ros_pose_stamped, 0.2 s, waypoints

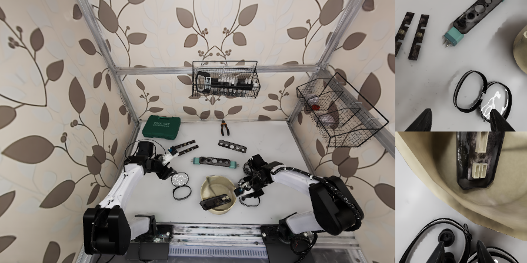R 177 -148 42, -9 43 -90, 90 41 11, 32. L 267 220 150, 36 -48 -80, -79 -61 1, 62. Camera -145 48 887, 66 4 -75, 1 -100 -4
right_pose: {position: {x: 0.1765, y: -0.1483, z: 0.0417}, orientation: {x: -0.517, y: -0.827, z: -0.161, w: 0.154}}
right_gripper: {position: 0.0320}
left_pose: {position: {x: 0.2670, y: 0.2195, z: 0.1497}, orientation: {x: 0.850, y: -0.419, z: 0.284, w: 0.144}}
left_gripper: {position: 0.0624}

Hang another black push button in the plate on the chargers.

right_pose: {position: {x: 0.1699, y: -0.1494, z: 0.0400}, orientation: {x: -0.516, y: -0.826, z: -0.161, w: 0.161}}
right_gripper: {position: 0.0314}
left_pose: {position: {x: 0.2664, y: 0.2196, z: 0.1495}, orientation: {x: 0.848, y: -0.425, z: 0.281, w: 0.144}}
left_gripper: {position: 0.0631}
